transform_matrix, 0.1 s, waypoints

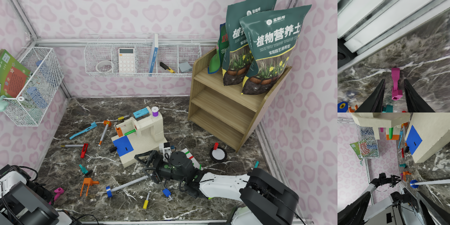R 212 55 168, 35 91 -21, -11 -18 -98, 94. L 110 452 33, -1 0 -100, 48 87 0, 36. Camera -122 -55 879, 64 0 -77, -1 -100 -1
right matrix: 0.931 -0.110 0.347 0.212 -0.362 -0.181 0.914 0.055 -0.038 -0.977 -0.208 0.168; gripper: 0.094
left matrix: -0.875 0.484 -0.007 0.110 0.484 0.875 -0.001 0.452 0.006 -0.004 -1.000 0.033; gripper: 0.036

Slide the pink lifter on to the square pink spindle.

right matrix: 0.927 -0.110 0.359 0.212 -0.374 -0.181 0.910 0.054 -0.035 -0.977 -0.209 0.168
left matrix: -0.874 0.486 0.004 0.114 0.486 0.874 0.007 0.454 0.000 0.008 -1.000 0.019; gripper: 0.037
